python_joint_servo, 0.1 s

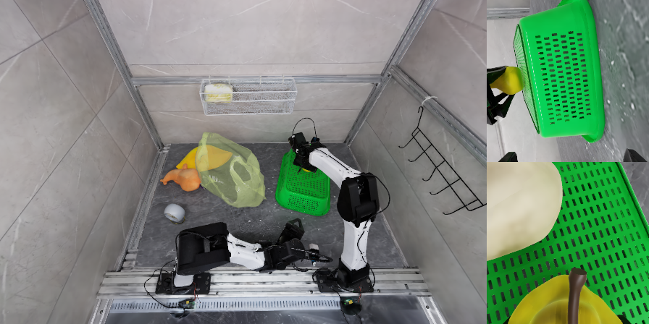R joints 18 119 100 -51 33 45, 480 -245 135, 45 -43 -78, -58 -81 12, 60. L joints -82 108 51 26 -44 69, 179 -132 105, 77 -52 -37, -30 22 -93, 67. Camera -123 76 883, 64 0 -77, -1 -100 0
right.servo_j([0.314, 2.076, 1.754, -0.898, 0.583, 0.788])
right.gripper.move(0.060)
left.servo_j([-1.424, 1.881, 0.891, 0.461, -0.773, 1.210])
left.gripper.move(0.067)

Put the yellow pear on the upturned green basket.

right.gripper.move(0.090)
left.gripper.move(0.068)
